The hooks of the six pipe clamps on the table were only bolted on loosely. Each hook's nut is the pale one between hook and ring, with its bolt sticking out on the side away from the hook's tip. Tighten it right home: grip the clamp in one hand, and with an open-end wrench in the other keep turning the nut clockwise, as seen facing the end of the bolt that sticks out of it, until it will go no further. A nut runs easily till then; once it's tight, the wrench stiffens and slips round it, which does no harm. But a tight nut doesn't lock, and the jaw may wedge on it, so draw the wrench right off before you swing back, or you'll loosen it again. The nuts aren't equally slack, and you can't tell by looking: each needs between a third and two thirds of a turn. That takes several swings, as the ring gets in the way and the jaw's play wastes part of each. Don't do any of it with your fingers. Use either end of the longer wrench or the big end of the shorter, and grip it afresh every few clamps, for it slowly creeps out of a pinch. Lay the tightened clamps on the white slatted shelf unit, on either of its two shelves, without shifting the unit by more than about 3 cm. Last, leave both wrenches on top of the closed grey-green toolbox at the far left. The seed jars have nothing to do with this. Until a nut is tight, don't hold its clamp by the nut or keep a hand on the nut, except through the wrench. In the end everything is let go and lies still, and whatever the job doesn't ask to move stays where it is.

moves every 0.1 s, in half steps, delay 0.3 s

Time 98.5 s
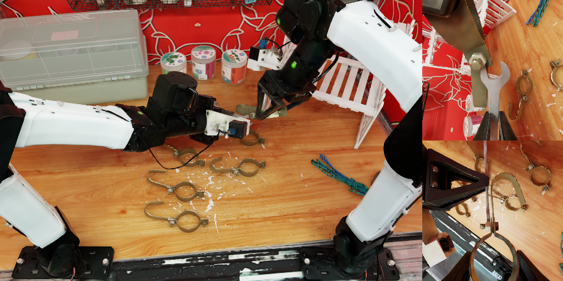C549 R532621372463593494577534555050 L514633385573541555494584446010

R493502511 L506482504510502499491
R493502511 L505478506518506503491
R493502511 L507472509529512512491
R491502511 L507466511541516519491
R491502513 L509462513548520524491
R491502515506500502490 L509460513550522526491
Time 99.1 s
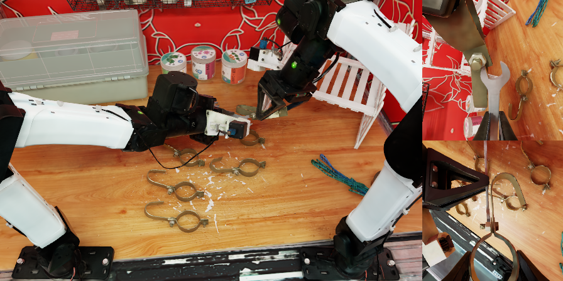C549 R532621372463593494577534554050 L515633385573541555492585447010

R489500517508500503490 L509460513552522528491
R488500519508500505490 L509460511552522528491
R488502523510500505490 L509462509554522528491
R486502523510500505490 L511464509552522528491
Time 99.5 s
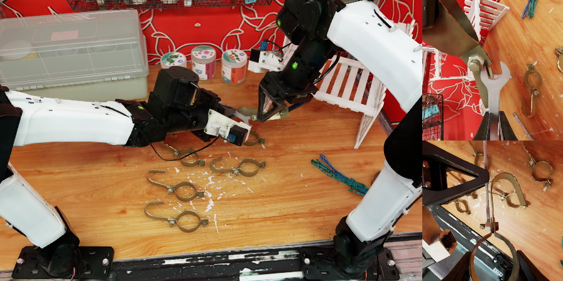C549 R533622371464593492577534554050 L515630386573541555476590464010

R486502525510500505490 L512466505552522530491
R486502525510500505490 L512468503552522530491
R486502527510500505490 L510474503544520528491
R486502527510500505490 L510480501538516523491
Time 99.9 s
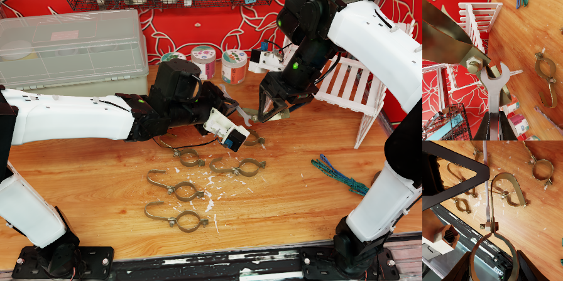C549 R533621370464593492577535554050 L517626387573540555460591488010

R483502531512500505490 L502504500519508516491
R488498527512502505490 L479582508494496526491
R503494514510504501490 L466662527474486542490
R509496511506504497490 L466666525474486544491
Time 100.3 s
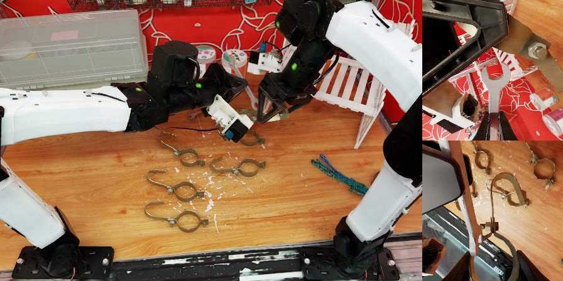C549 R531622371463593491576535554050 L521606386581521555463591519010

R511496507504504496490 L468664523474486544491
R512496503504504496490 L468666523474486544491
R510496501 L468666523474486544491
R508496501 L468666523474486544491
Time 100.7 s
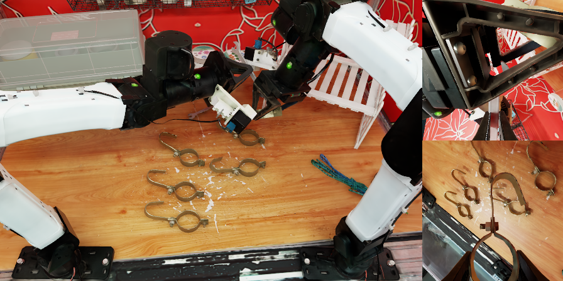C549 R529622373461592493574536556050 L522601385582516554467591524010

R506496498 L472662518474488544491
R504494496 L471658516474488544491
R500492494 L466640517473488538491
R497490492 L467606515476490528491
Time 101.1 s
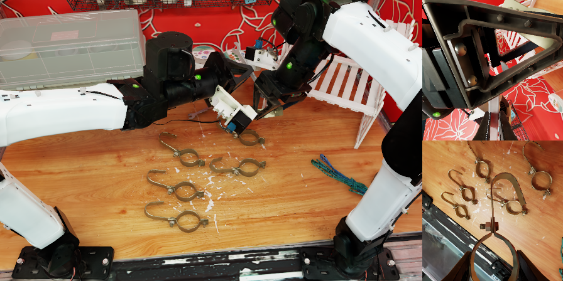C549 R530623374463593495576533556050 L522603386582516554467591523010

R497492492 L467566515480492520491
R499492492 L464562517482494521491
R497492492 L469560514482496521491
R497498494 L475556506484500519491
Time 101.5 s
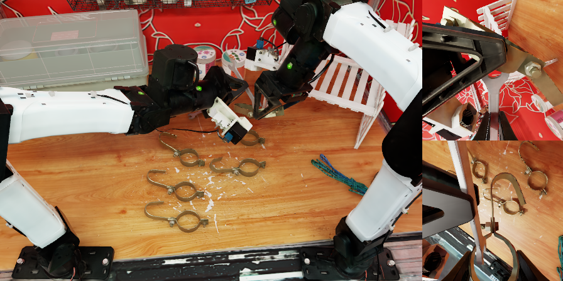C549 R531623375464593497577532556050 L520613389579525556459590517010

R494500496 L482552497485502517491
R494500500 L487548491485502517491
R496500500 L487552487479500512491
L483554487475498510491
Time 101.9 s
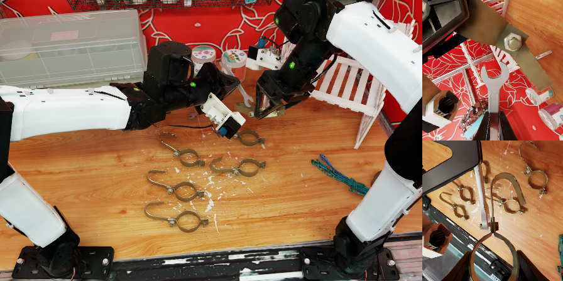C549 R531622374463593497577532556050 L516615393577527558458589514010

L479562484466494501491
L477566484456490494491
L479564482451488486491
R498502506 L480566480445484481491
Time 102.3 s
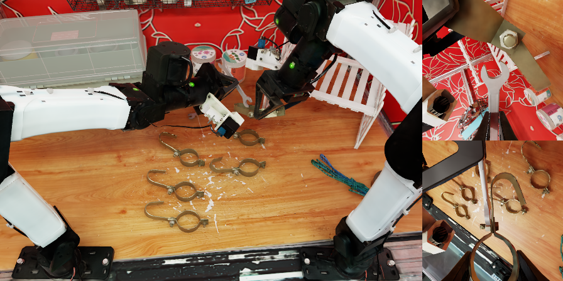C549 R531622373462593496576533555050 L516616393577528558458590513010

R497500508 L482568476443484479491
R497500508 L482570472442484479491
R495498510 L484570471440484479491
R495498510 L486570469440484479491
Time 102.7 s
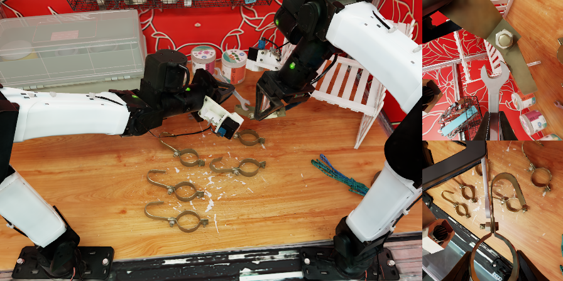C549 R531622372463593495576534555050 L514621393576528558469595494010

R498498506 L492554469442482475491
L496542472446482474491
L498532476459486481491
R502502496 L500530478461486483491
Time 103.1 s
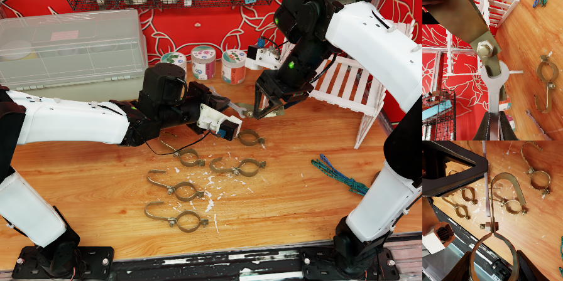C549 R530622374462592496576534556050 L512629391575533557483594469010

R502504496 L498530480465486485491
R502504496 L498534478463486487491
R502502496 L495534482470490494491
R502502496 L497534482470490494491
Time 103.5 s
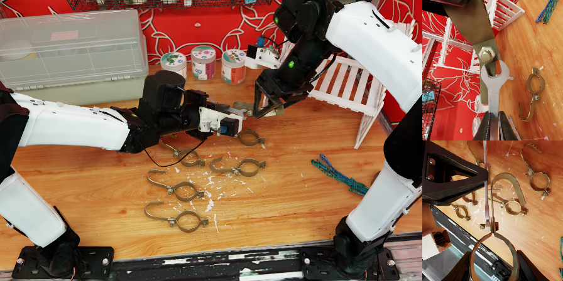C549 R530621374462592497576533556050 L512631388576532556498588452010

R502502496 L499534482471488492491
R502502498 L501536482470488494491
L501532484474492496491
L501530490480494500491
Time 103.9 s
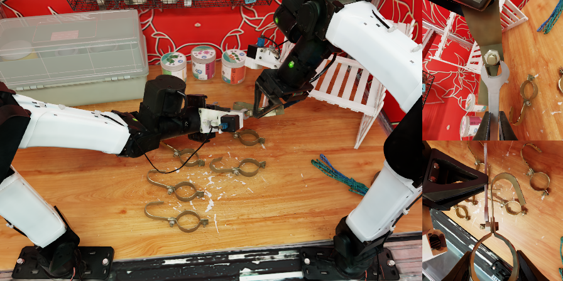C549 R530621374462592497576533556050 L512632387576532556507583444010

L497528492486494503491
L497526494488496505491
L497524494490496505491
L497524494491498507491
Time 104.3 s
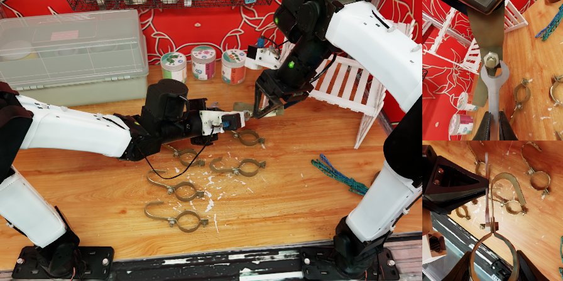C549 R530622374462592496576534556050 L513634385576532556514576437010

L495524494491498507491
L495524494493498507491
L495522494493500507491
L496518496495500508491
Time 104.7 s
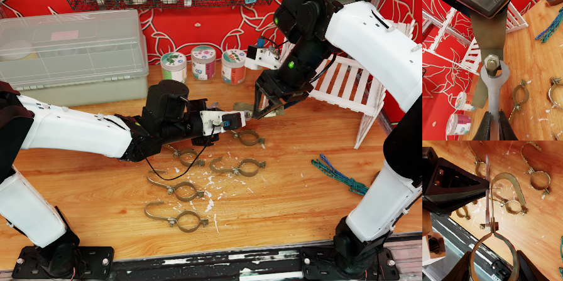C549 R530622374462592496576534556050 L514634385576532556516575436010

L496516496496500506491
L498510498
L500504498
hold
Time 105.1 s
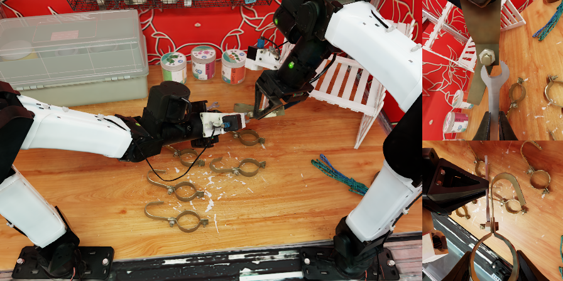C549 R531622374463593496576533556050 L513636385575535556515574434010

hold
hold
hold
hold
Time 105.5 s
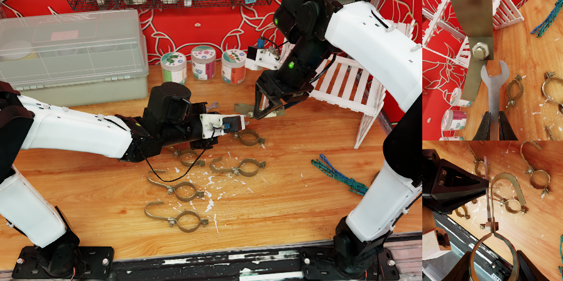C549 R531622374463593496576533556050 L513637384574537556514573433010

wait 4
L500496502
L498494502
L494492503502502500491
L492488505
L495484508510506505491
L497478510515508509491
L497478512515506509491
L501476512514506505491
L501474512510504503491
L501474512506502500491
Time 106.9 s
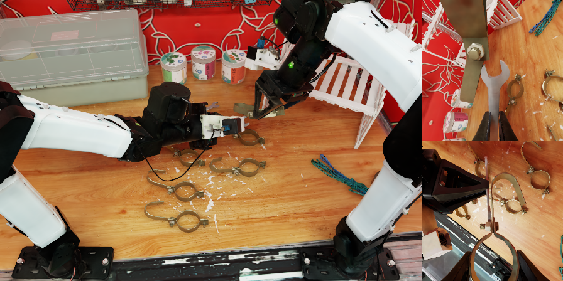C549 R531622374462593496576533556050 L513637384575538555510575435010

L503474510
L503474510
L501474510
L501478508
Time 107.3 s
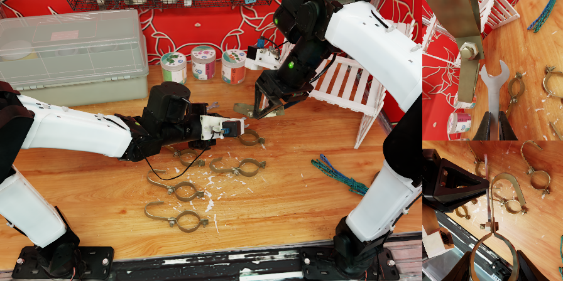C549 R531622374462593496576533556050 L512637385574538555507577437010

L500482506
R502500496 L502484504
R502500496 L502484502
R502500496 L502484502504500494491
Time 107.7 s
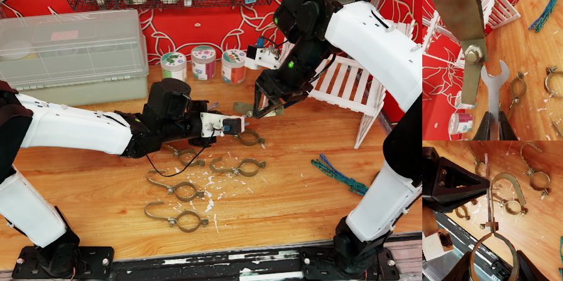C549 R530622374462592496576533556050 L513636385574539555506578437010

R502500496 L502484502504500494490
R502500496 L502486502504500494490
R502500496 L502486502504500494490
R502500496 L502486502504500496490
R502500496 L502486502504500496490
R502500496 L502486502
L502486502
L500488502
L500488502
L500490502
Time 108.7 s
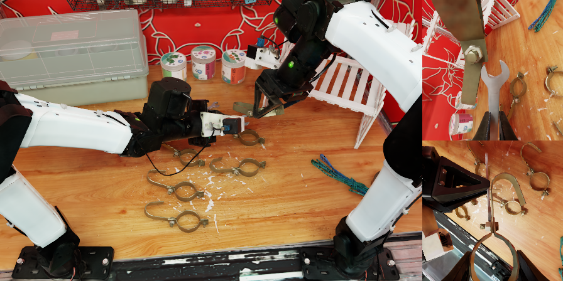C549 R530622374462592496576533556050 L513636385574539554505578437010

R500504500 L500492502
R500504500 L502492502
R500504500 L502492502
R500504500 L502492502
R500504500 L502492502
R500504500 L502492502
R502504500 L502494502
R502504500 L502494502
R502504500 L502492502
R500504498 L502494500
R502504498 L502494500
R502504500 L500492502
R502504500 L496490504
R500504498 L494488505
R502504498 L489486507
R504504496 L494484505
R506506497 L498484504
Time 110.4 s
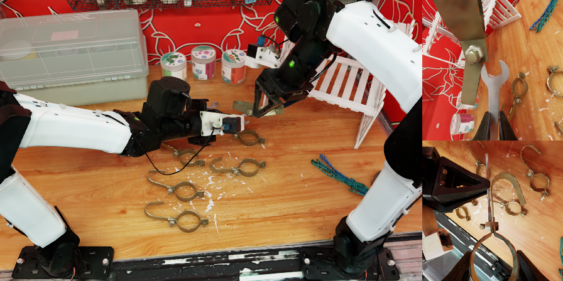C549 R530621374461592497576534556050 L512636386575538555506578438010

R507506493494500496490 L500486504
R506506495496500496490 L502486504
R506506495496500496490 L502486504
R506506495496500496490 L502486506
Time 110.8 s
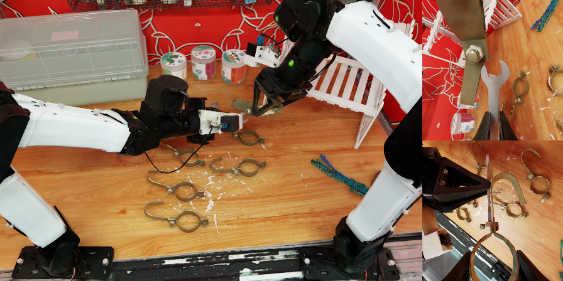C549 R530621375460592498575534557050 L512635386575538554506578438010

R506506495496500496490 L502486506
R504506494 L500484506
R504504496 L500484506
R502504496 L499484508
R502504498 L500484506
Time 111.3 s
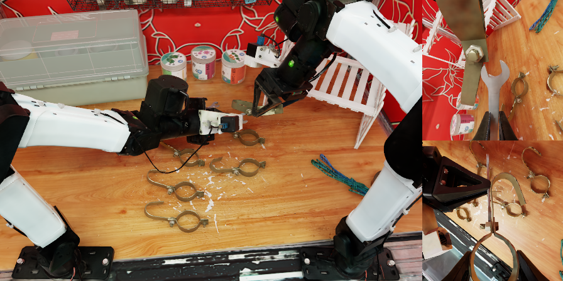C549 R530621374460592497575534556050 L512635386575538554505578438010

R502504498 L500484506504498496491
R502504498 L500486506504496494491
L500484506504498494491
L500484506504498494491
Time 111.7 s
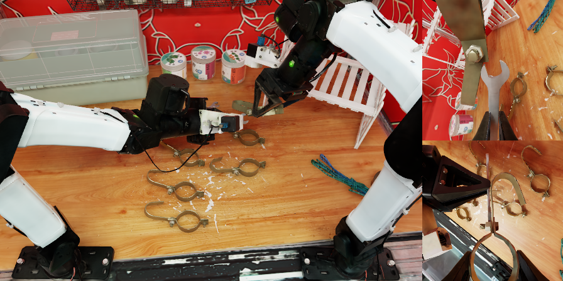C549 R530621374460592497575534556050 L512635386575539553504577437010

R494496505 L500508498
R487490513507500507490 L501532490493502507491
R482480523515500511490 L498590480480504522491
R480480522517500513490 L496614478476504528491
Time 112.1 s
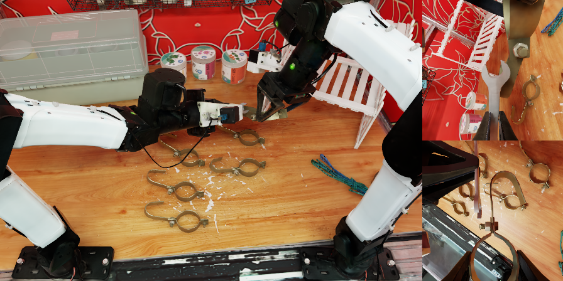C549 R532623372465593493577533554050 L512629388576532557510580441010

R482480521515500511490 L493610481476504528491
R485480517513500511490 L491598483478502526491
R487482509509500509490 L493568485484502519491
R492482503507500507490 L495536488491502511491
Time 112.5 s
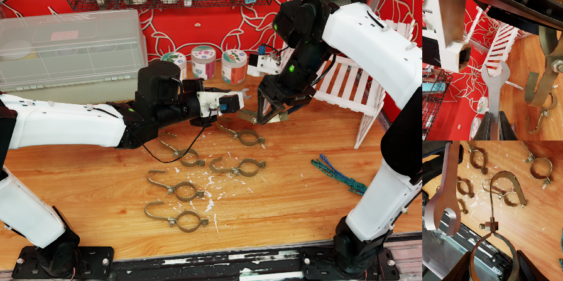C549 R533624372466594491578533553050 L513622390577523559517583446010

R494486500503500506490 L497518492495502508491
R496490500 L498508496
hold
hold
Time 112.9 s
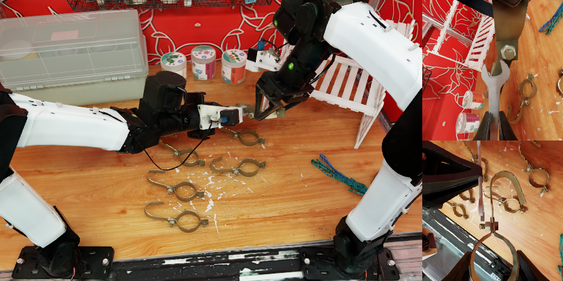C549 R531623374464593495577533555050 L512632388575534557509579440010

R502504500 L502494502
R502504500 L502492502
R502504500 L502492502
R502504500 L502492502
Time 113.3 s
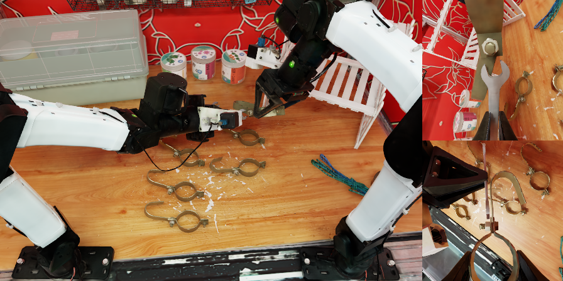C549 R531621374462592496576534556050 L511634387574537556507579439010

R502504500 L502492502
R502504498 L502492502
R502504498 L502492502
R502504498 L502492502
R502504498 L506492498504502500490
R500504498 L510492495508504503490
L513488493510504503490
L513484493510504503490
L510482499508500503490
L506482504
L504484504498496496490
L504484504495494492490
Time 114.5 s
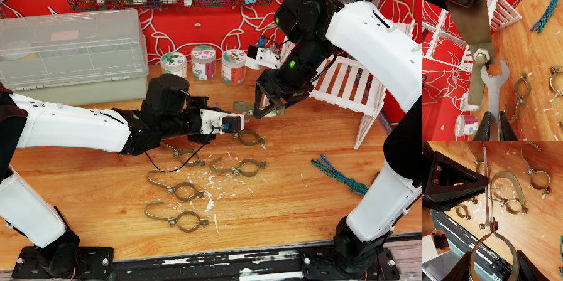C549 R531621374462592496576534555050 L513633386575537555504580441010

L504484504489492489490
L504486502487490487490
L504488502497496494490
L504486504508500503490
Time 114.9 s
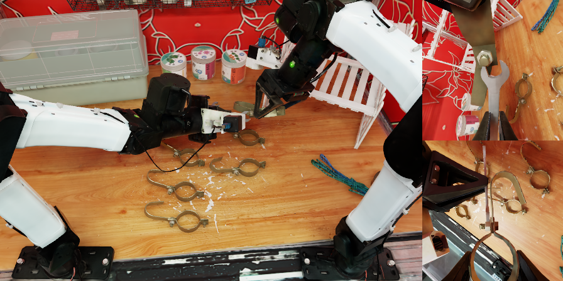C549 R531621374462592496576534555050 L513633386575537555504580440010

L502486504517504507490
L502488504523508512490
L502488504512504505490
L504486502498498496490
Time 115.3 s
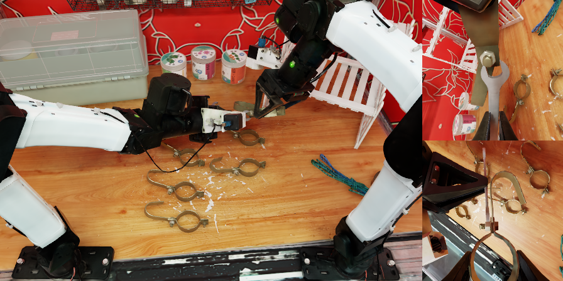C549 R531621374462592496576534555050 L513633386575537555506578438010

L504486502489494487490
L504486502483490485490
L506486500493496491490
L506484498504500498490
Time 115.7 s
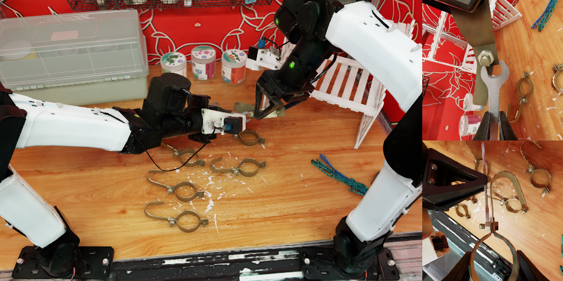C549 R531622373462593495577534555050 L513633386575537555502582442010

L506488498506502500490
L504488500
L504488500
L504488500
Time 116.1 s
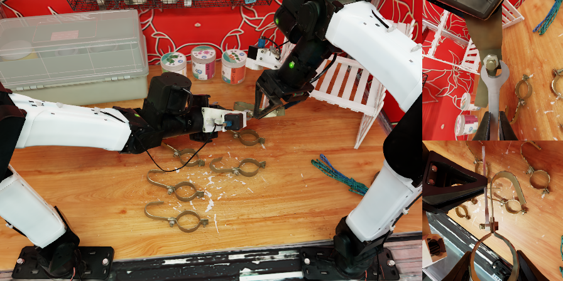C549 R531622374462592496576534555050 L513632386575537555506580440010

L504490500
L504488500
L504490500
L502492500
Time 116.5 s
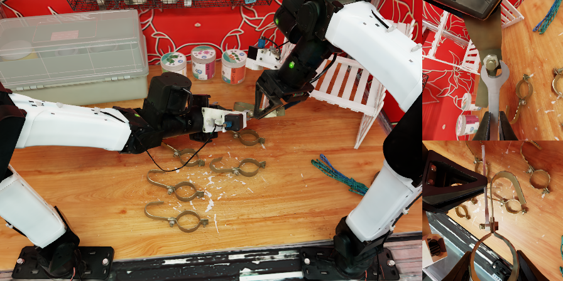C549 R531622374462592495576534555050 L513632386575537556505580441010

L500496502
L498496502
hold
hold
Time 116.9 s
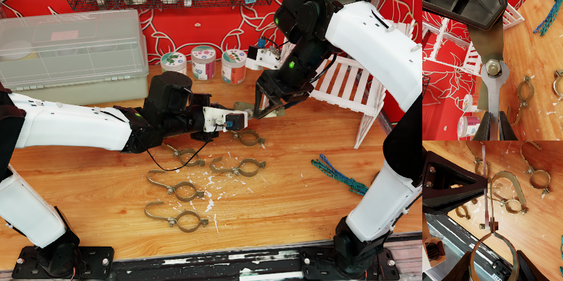C549 R531622374462592496576534555050 L514631386575536555505581441010

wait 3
L500496500
L502494498498498500490
L502490498502498500490
L504486496504500502490
L504482500515506511490
L502478504529512518490
L503476506532514521490
L503476506531514519490
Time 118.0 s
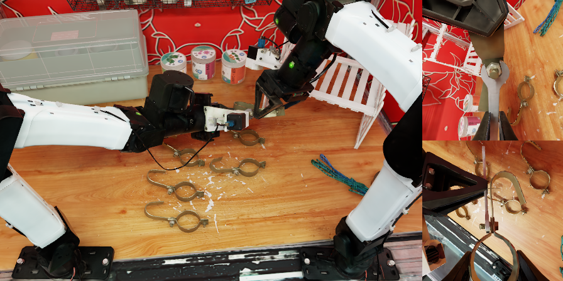C549 R531622374462592496576534555050 L515631386575536555504581441010

L504480502525512514490
L504484500519510510490
R502500496 L504486498514508505490
L504488496512508503491
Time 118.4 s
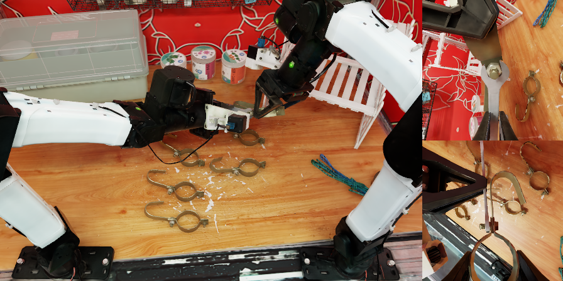C549 R531622374462592496576534556050 L514629387574538556495586450010

L504490496508506501491
L504490496506506500491
L504492496504504500491
L502492498
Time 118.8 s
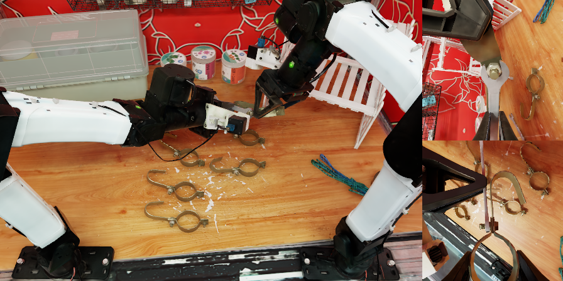C549 R531622374462592496576534555050 L514628387574537557491588454010

L502492498
L502494498
L502494498
L502494500
